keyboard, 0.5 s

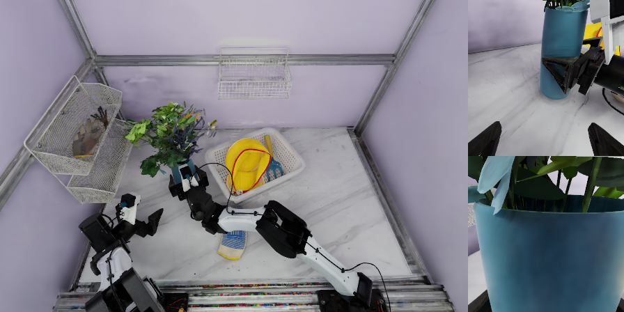R -189 753 536, -44 1 90, 90 -2 44, 92. L -290 751 395, 40 28 87, 91 -3 -41, 92. Camera 877, 0 77 64, 100 0 0

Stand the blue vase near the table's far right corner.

R> a1 w3
